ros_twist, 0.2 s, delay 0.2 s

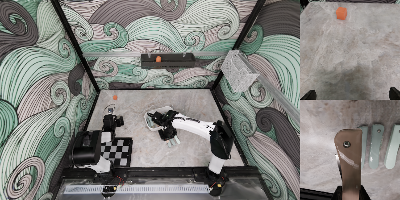R 197 -49 94, -4 -4 -100, 31 -95 3, 21. L 379 332 63, 85 9 -52, 11 -99 1, 93. Camera -125 58 876, 64 0 -76, -1 -100 -1

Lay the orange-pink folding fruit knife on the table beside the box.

right_twist: {linear: {x: -0.010, y: 0.002, z: -0.116}, angular: {x: 0.02, y: 0.01, z: 0.01}}
right_gripper: {position: 0.000}
left_twist: {linear: {x: 0.000, y: 0.000, z: 0.000}, angular: {x: 0.00, y: 0.00, z: 0.00}}
left_gripper: {position: 0.093}
